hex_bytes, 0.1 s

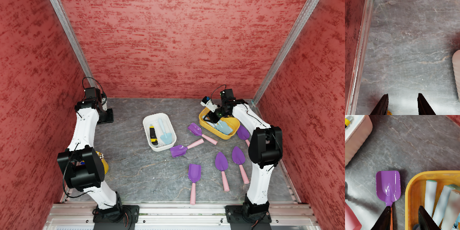R 217 760 604, -48 81 34, 62 5 78, 32. L -330 691 527, -8 89 44, 98 0 18, 36. Camera 887, 1 78 63, 100 -2 0

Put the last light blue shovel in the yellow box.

8896D28098287C67B1A2880080080080080080096F
